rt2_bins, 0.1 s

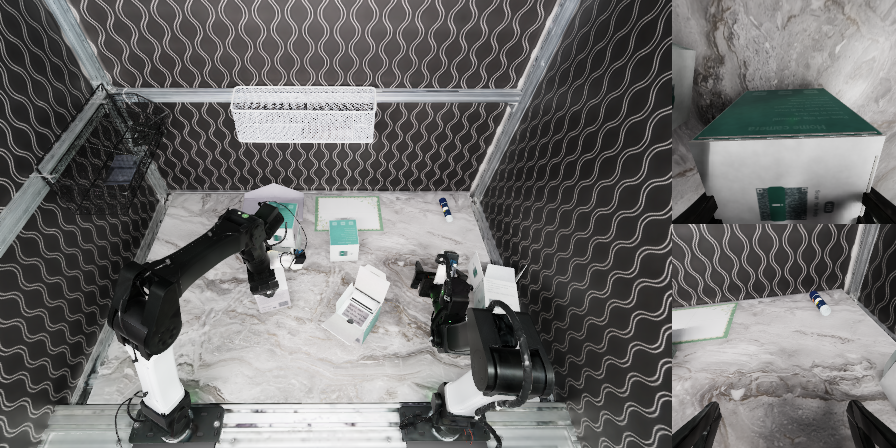R 368 -335 96, 96 -7 -28, -9 -99 -7, 92. L 322 128 106, 2 -7 -100, -97 -26 0, 81. Camera -123 -47 895, 63 -1 -78, -1 -100 1

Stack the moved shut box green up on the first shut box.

0 128 128 128 128 128 128 0 132 122 138 122 122 130 58
